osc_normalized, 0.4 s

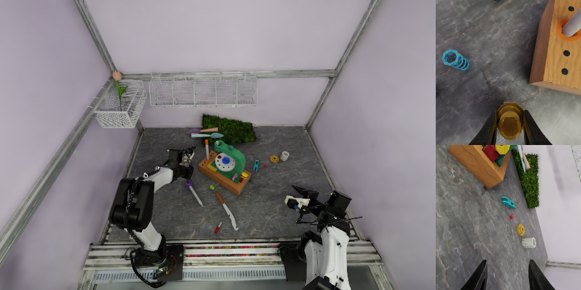R 221 -284 129, 78 45 -43, 57 -25 78, 42. L 392 207 55, 53 -26 -81, -42 -91 1, 27. Camera -113 59 888, 63 -1 -78, -2 -100 0

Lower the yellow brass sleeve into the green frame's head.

[0.000, 0.000, 0.000, 0.000, 0.000, 0.000, 0.07, -0.150, -0.014, 0.512, 0.003, 0.021, -0.024, 0.52]
